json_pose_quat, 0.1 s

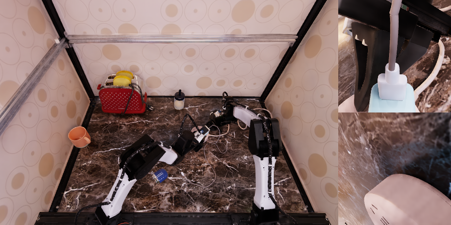R 458 -136 51, 1 75 -66, -35 -62 -70, 0. L 404 -119 64, 67 -68 -31, -74 -63 -23, 27. Camera -124 62 885, 64 0 -77, 0 -100 1
{"right": {"position": [0.458, -0.136, 0.051], "rotation": [0.404, -0.897, 0.166, 0.067], "gripper": 0.000}, "left": {"position": [0.404, -0.119, 0.064], "rotation": [0.158, 0.704, -0.401, 0.565], "gripper": 0.027}}

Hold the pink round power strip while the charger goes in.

{"right": {"position": [0.450, -0.140, 0.016], "rotation": [0.369, -0.907, 0.181, 0.091]}, "left": {"position": [0.405, -0.120, 0.058], "rotation": [0.155, 0.699, -0.407, 0.567], "gripper": 0.000}}
